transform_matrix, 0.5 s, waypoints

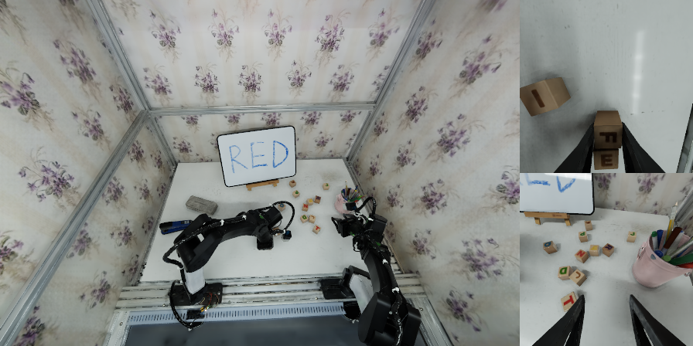R 263 -323 116, 83 24 -51, 27 -96 -1, 53. L 185 4 30, -3 -24 -97, -100 1 2, 29. Camera -141 53 910, 66 -2 -76, -4 -100 0
right matrix: 0.492 0.268 0.828 0.263 0.129 -0.963 0.236 -0.323 0.861 -0.009 -0.508 0.116; gripper: 0.053
left matrix: -0.004 -1.000 -0.026 0.185 -0.972 0.010 -0.236 0.004 0.236 0.024 -0.971 0.030; gripper: 0.029

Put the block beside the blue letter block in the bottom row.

right gripper: 0.052
left matrix: 0.004 -1.000 -0.007 0.189 -0.971 -0.002 -0.241 0.003 0.241 0.008 -0.971 0.032; gripper: 0.000
